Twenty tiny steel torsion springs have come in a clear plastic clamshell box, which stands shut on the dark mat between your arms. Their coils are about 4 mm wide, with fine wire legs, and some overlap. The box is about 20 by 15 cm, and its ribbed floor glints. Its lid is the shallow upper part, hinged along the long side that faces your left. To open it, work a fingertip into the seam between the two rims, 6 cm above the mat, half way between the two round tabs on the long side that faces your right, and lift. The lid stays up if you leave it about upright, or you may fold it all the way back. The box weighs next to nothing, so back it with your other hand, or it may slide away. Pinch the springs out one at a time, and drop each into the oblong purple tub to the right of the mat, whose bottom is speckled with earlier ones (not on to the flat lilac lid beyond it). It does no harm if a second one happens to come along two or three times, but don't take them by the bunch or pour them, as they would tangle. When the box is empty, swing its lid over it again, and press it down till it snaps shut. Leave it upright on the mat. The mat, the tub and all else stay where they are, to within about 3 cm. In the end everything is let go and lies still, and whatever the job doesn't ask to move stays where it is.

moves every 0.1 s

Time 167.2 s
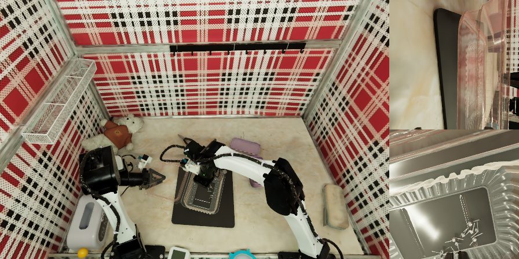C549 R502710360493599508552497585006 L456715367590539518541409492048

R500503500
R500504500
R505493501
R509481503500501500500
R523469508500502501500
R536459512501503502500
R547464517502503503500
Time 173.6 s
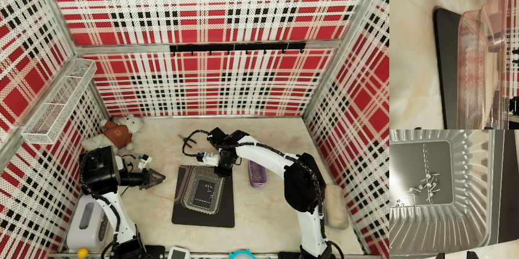C549 R520705367488599506533499594018 L456715367590539518541409492048

R484507492500499496500
R484507492500499497500
R489502495
R492502499
R494503500502502498500
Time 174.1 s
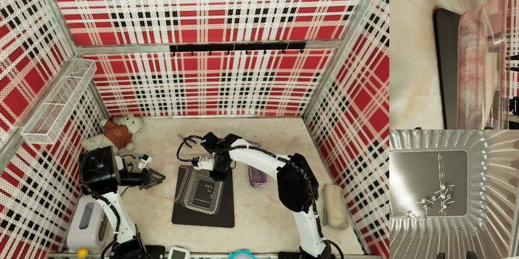C549 R516708364490599503531500595018 L456715367590539518541409492048

R493505499
R493507498
R494508498
R495510498
R497510498
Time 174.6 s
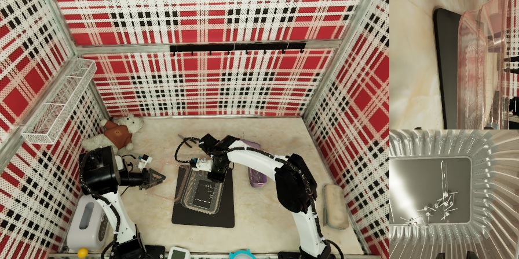C549 R514709364489599504531499595018 L456715367590539518541409492048

R498509498
R499506498
R499505498
R500504498
R500504498
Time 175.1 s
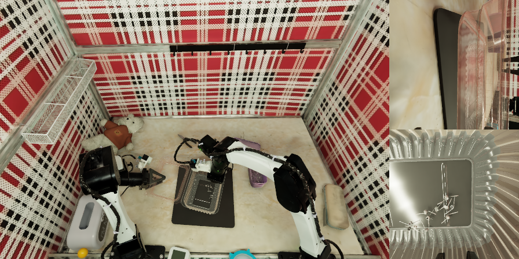C549 R513710364490599505532499595018 L456715367590539518541409492048

R500504498
R501503499
hold
hold
hold
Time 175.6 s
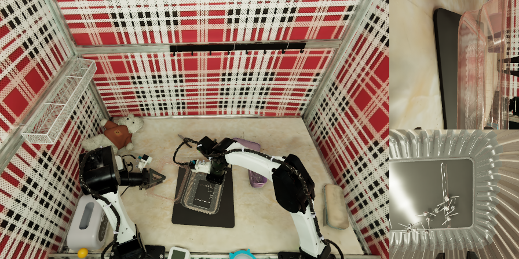C549 R513711363492600505533498595018 L456715367590539518541409492048

hold
R499509498499502500500
R498517497499505499500
R497517497499505499500
R495518498500505499500
R495515499501505500500
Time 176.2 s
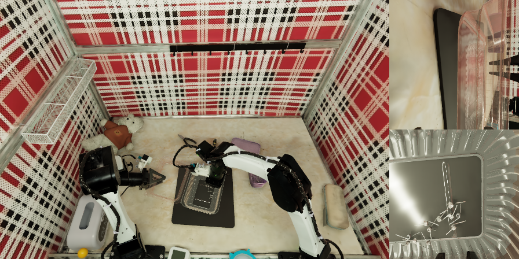C549 R513717362494600504537499593018 L456715367590539518541409492048

R495513500501505500500
R496512500501504500500
R496509501501503500500
R497508501
R497508502
